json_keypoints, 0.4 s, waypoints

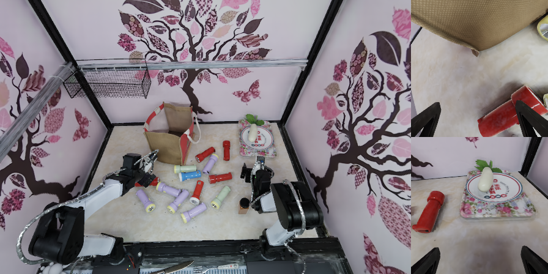R 360 -307 89, 94 -9 -34, -11 -99 -3, 93. L 352 245 101, 67 -1 -74, -51 -73 -45, 93. Camera -128 -59 913, 64 0 -77, -2 -100 -1
{"right": {"points": [247.4, -296.0, 129.1, 365.9, -250.2, 90.7, 354.0, -363.0, 87.0]}, "left": {"points": [271.4, 245.9, 189.5, 323.0, 203.2, 74.9, 381.0, 286.0, 126.3]}}

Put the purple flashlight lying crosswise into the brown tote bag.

{"left": {"points": [249.0, 176.4, 222.4, 237.1, 164.4, 95.2, 324.2, 174.4, 118.4]}}
